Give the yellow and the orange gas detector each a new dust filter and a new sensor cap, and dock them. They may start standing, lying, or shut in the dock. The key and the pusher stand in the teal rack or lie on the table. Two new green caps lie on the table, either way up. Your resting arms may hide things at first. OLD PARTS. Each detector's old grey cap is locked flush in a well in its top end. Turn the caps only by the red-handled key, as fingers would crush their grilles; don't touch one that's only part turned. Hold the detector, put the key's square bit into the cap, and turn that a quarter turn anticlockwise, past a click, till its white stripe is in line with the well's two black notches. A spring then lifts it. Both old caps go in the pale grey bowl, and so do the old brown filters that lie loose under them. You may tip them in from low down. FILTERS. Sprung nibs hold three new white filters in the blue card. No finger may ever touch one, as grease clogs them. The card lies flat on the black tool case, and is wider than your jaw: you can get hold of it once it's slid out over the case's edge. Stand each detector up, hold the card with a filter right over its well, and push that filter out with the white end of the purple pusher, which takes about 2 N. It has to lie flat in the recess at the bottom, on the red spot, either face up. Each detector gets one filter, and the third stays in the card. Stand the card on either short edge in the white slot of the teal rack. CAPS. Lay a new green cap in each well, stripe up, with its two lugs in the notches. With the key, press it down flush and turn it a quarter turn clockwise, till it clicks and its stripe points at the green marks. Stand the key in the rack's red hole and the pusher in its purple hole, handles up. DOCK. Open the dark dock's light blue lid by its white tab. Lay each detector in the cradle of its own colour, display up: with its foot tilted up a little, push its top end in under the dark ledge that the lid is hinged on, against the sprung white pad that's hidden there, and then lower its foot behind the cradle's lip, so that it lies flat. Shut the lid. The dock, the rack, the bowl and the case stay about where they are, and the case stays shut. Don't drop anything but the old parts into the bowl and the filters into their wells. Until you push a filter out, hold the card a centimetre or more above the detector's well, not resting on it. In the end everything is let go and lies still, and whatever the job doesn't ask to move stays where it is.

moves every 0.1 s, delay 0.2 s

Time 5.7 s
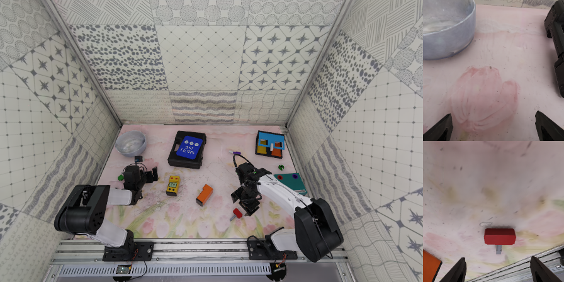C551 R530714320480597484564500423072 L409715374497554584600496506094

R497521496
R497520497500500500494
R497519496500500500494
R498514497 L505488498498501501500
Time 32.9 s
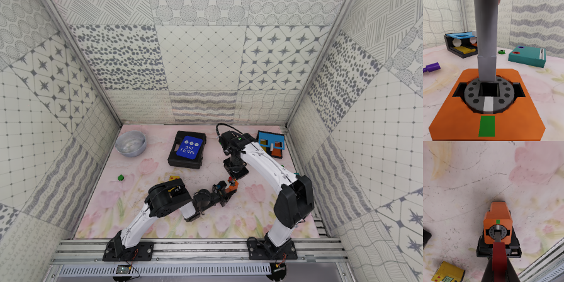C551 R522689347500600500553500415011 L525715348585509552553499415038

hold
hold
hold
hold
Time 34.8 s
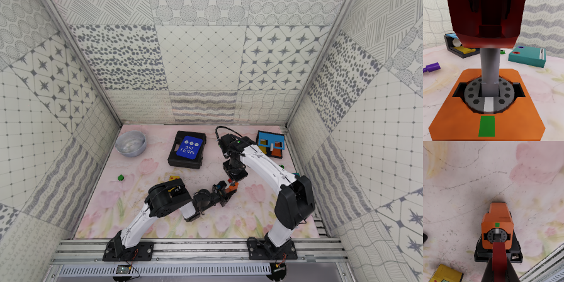C551 R522692347500600500553500415011 L525715348585509552553499415038

R500501500499469502490
R500501500500458501490
R500501500500451501490
R500501499500447501490
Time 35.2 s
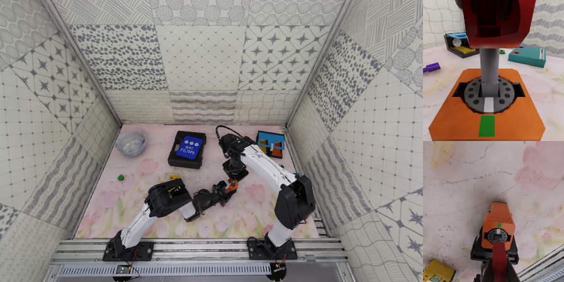C551 R522692347499600500566500425011 L525715348585509552553499415038

R500501499500445501490
R500501499500443501490
R501501499500442501490
R501501500500442501490
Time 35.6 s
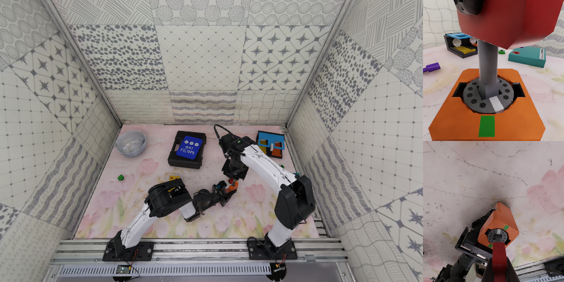C551 R522692347499600500593501463011 L525715348585509552553499415038

R501501500500442501490
R500500499500442501490
R500500499500443501490
R501500499500443501490
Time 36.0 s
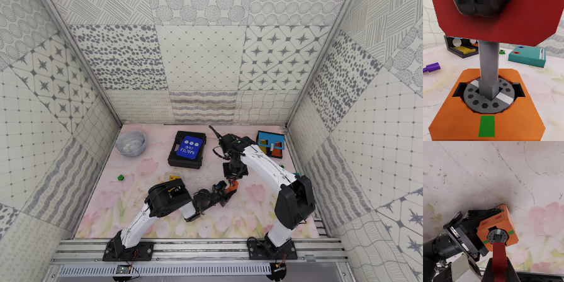C551 R522692347499600500599501515011 L525715348585509552553499415038

R501500500500458501490
R501500499500473501490
R501500499499485501490
R501500499499491501490
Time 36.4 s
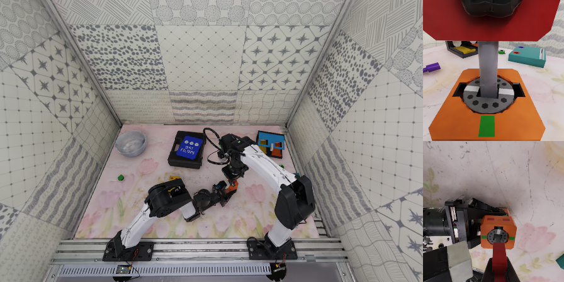C551 R522692347499600500581501558011 L525715348585509552553499415038

R501501499499495500490
R500501499499496500490
R500501499499503500490
R500501499499509500490
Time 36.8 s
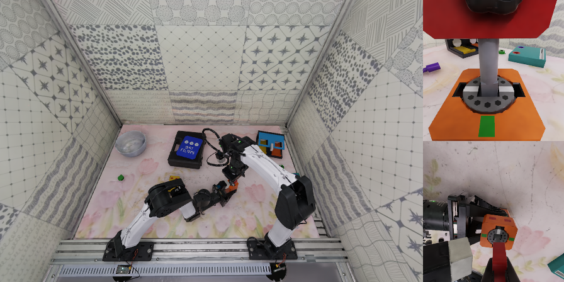C551 R522692347498600500576501565011 L525715348585509552553499415038

R500501499499514500490
R500501499498517500490
R500501499499514500490
R500501499499510500490
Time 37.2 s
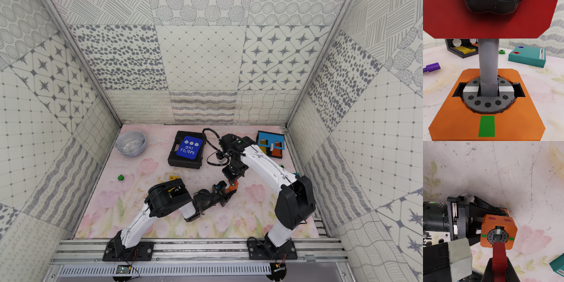C551 R522692347498600500579501562011 L525715348585509552553499415038

R500496499499506500490
R500490499499505500490
R500482499499504500490
R500476499499504500490
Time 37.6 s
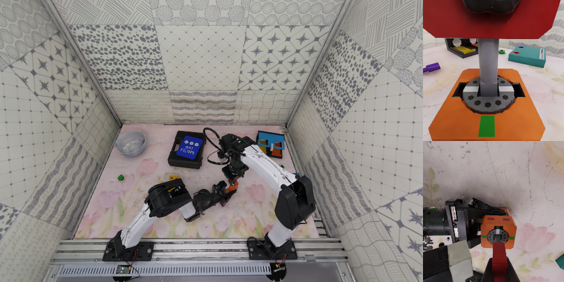C551 R522692347498600500583501556011 L525715348585509552553499415038

R500481500499503500490
R500489500499503500490
R500497499498503500490
R499499500499503500490
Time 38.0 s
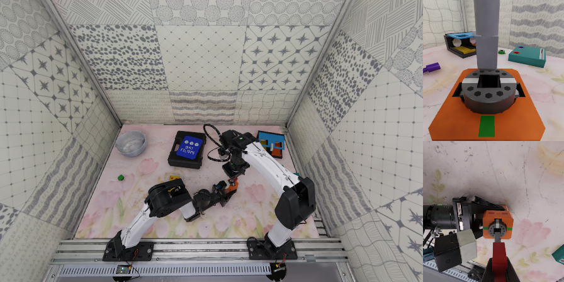C551 R522686347498600501583501555011 L525715348585509552553499415038

R498499502499503501490
R498499503500503501490
R498499503
R499499503
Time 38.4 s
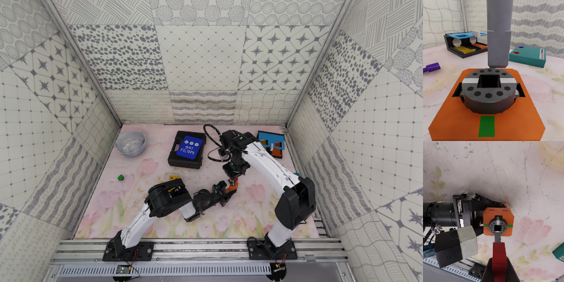C551 R522686346498600500584502555011 L525715348585509552553499415038

R499500502
R500501502
R500502501
hold
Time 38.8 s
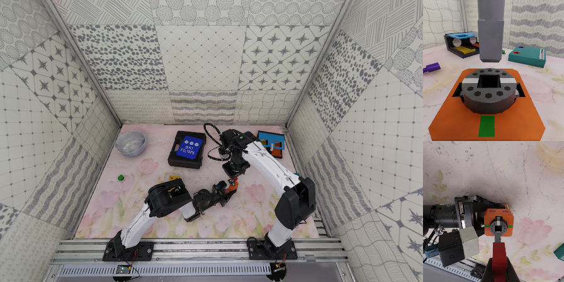C551 R522685346498600500585502553011 L525715348585509552553499415038

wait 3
R507492501501502500490
R513484502501505500490
R525485504503509500490
R534490504504513500490
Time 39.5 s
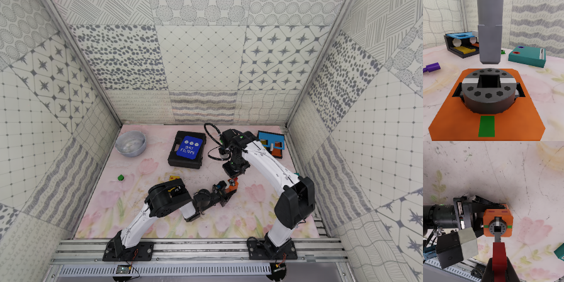C551 R522685347498600500585502552011 L525715348585509552553499415038

R540496502505515500490 L500491500
R542499501507515500490 L500483500
R540500504508515500490 L492473504499496500490
R539501506509515500490 L484464510499493499490
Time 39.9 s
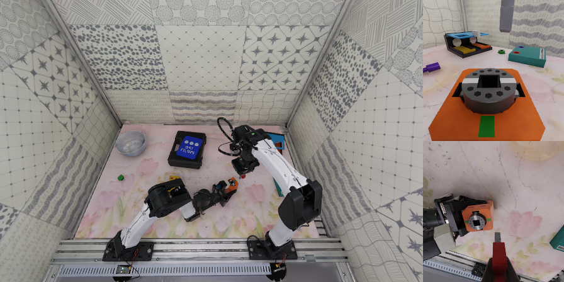C551 R533683349497600501592502539011 L525715348585510552553499415038

R539502508509515500490 L475460517500489496490
R539502509509515499490 L470455524502485493490
R539503509509515499490 L467450531504482490490
R539503509510515499490 L466445535505479489490
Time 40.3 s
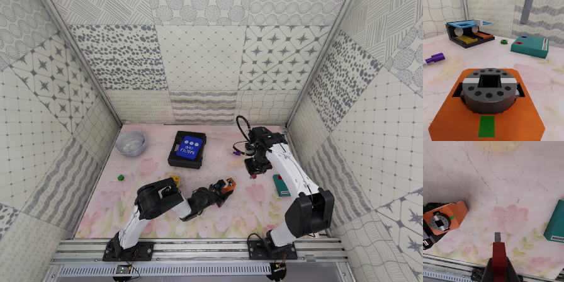C551 R546685350497600506598502522011 L520714347582522553555499416038

R535512508509513499490 L465440537507478487490
R530519507509510498490 L465435537508478486490
R517515507507505498490 L478435531510483484490
R508507507506502498490 L479431531511484482490
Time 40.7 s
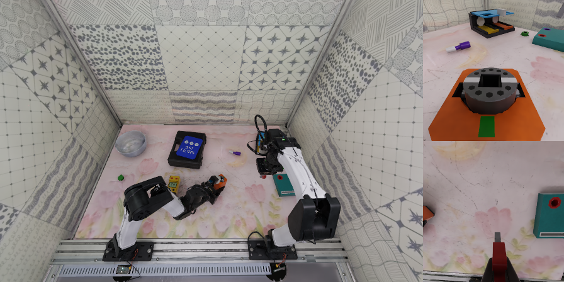C551 R558688352498599511600502504011 L508714352571531563567499426038

R503497508507500498490 L491430526513488480490
R502497505505499498490 L496431522514491480490
R502497503504499498490 L503430520515493479490
R502497501504499498490 L506430518515494479490
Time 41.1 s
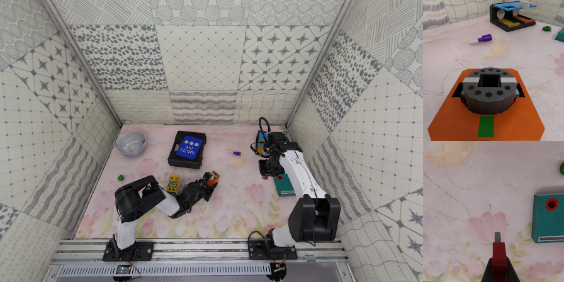C551 R561691353498599513600501501011 L500714355562536570575500433038

R502498501503500498490 L495426524515490480490
R502498500 L495425524515490480490
L499427521516492479490
L495427522516491479490
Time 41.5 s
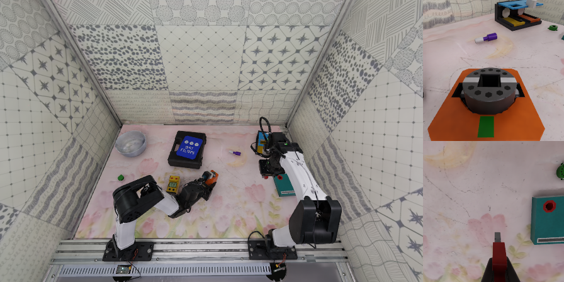C551 R561691353499599516600501501011 L497714357558537572577501437038

L487427525515489479490
L489427523515490479490
L498426521516492478490
L496428521516491479490
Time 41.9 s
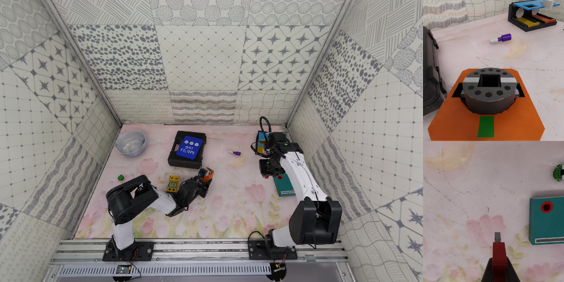C551 R561691354500599517600500501011 L491712360552538577583502444038

L487428525515488480490
L490427523516490480490
L497428521517492479490
L494431522517491480490
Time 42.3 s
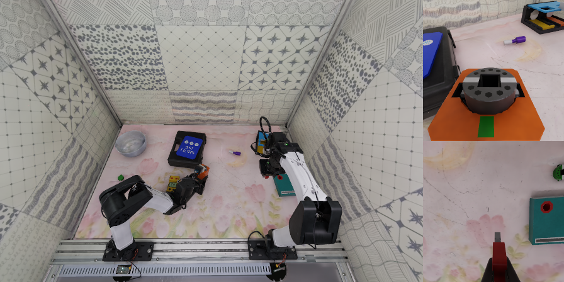C551 R561691354500599517600500501011 L486709363545538581587503451038

L485433525516488481490
L487432524516490481490
L483430527517487480490
L481431528517486481490
